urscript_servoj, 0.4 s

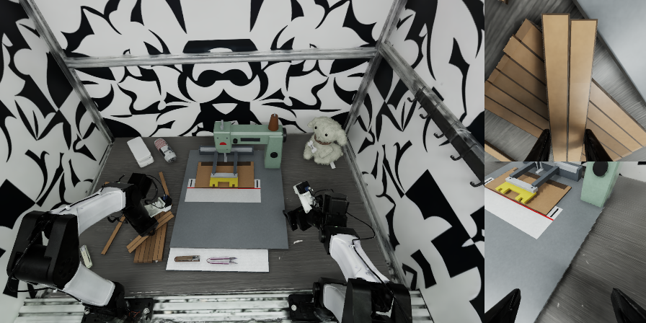R joints -8 61 22 -2 -29 -22, 295 -261 105, 71 39 -59, 48 -88 0, 89. L joints -8 90 52 -49 0 35, 251 264 42, 1 -1 -100, -70 -71 0, 31. Camera -132 -77 875, 64 0 -77, -2 -100 -2
servoj([-0.1464, 1.0721, 0.3776, -0.0398, -0.5141, -0.3897]) # right
rq_move(2) # right
servoj([-0.1404, 1.5793, 0.9062, -0.8505, -0.0047, 0.6096]) # left
rq_move(166) # left

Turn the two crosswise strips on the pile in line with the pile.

rq_move(0) # right
servoj([-0.1576, 1.5451, 0.9227, -0.8216, -0.0128, -0.0381]) # left
rq_move(180) # left
